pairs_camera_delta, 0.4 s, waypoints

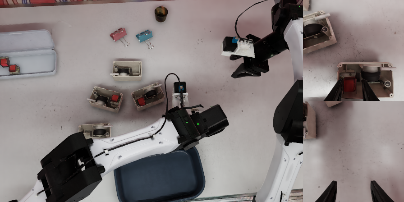R 250 -105 888, -52 32 79, 1 -92 39, 53. L 77 53 868, -2 -15 99, 100 -5 1, 29. Camera 878, 2 -38 -93

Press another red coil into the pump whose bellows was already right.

R: position x=-1 y=+0 z=+0 rotation rx=+0.2 ry=+0.2 rz=+0.1 grip=+1 | L: position x=+2 y=-4 z=-4 rotation rx=+0.6 ry=-0.8 rz=+0.1 grip=-1
